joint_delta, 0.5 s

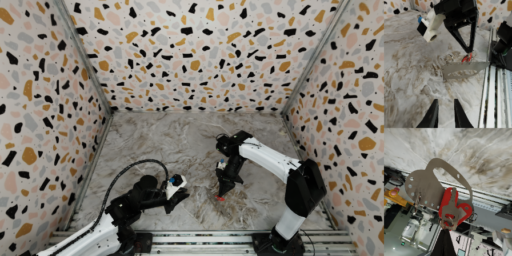R joints 35 101 81 -88 -37 27, 150 -71 150, -55 35 -76, -8 -93 -37, 1. L joints -45 38 21 -10 23 4, 145 70 165, 31 -86 -41, -92 -39 11, 20. Camera -121 57 875, 64 -1 -76, 0 -100 2

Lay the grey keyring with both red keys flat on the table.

R390481529496605184499 L586545729117374478501
